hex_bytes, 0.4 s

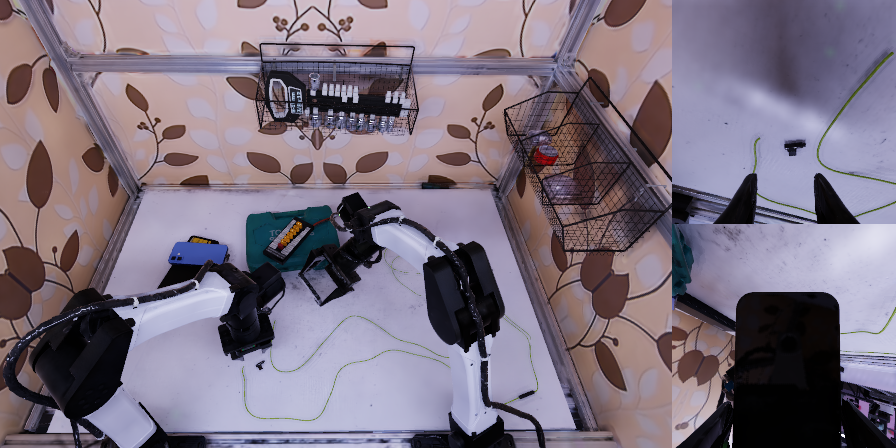R -44 760 453, -70 65 -29, 59 30 -75, 71. L -178 835 337, -1 100 -8, 92 4 39, 37. Camera 895, 0 77 64, 100 -1 0

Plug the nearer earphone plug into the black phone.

8A77F067C8D06EBC557517D48038B17FC81F7699BD
